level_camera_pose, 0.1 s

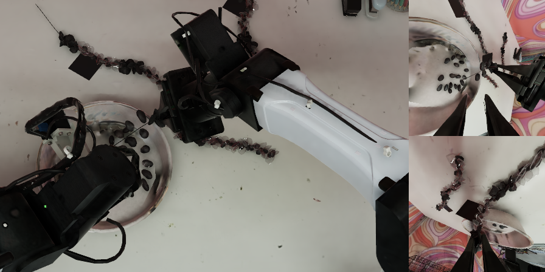R -3 760 315, -47 87 14, 32 31 -90, 10. L -61 735 232, 31 70 64, 69 -63 35, 27. Camera 853, 7 94 35, 100 -7 0
R499690329453587514532531410010 L485684308531570564569437535027

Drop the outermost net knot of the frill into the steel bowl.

R499690329453587514532531410000 L486686312525566571559431543028
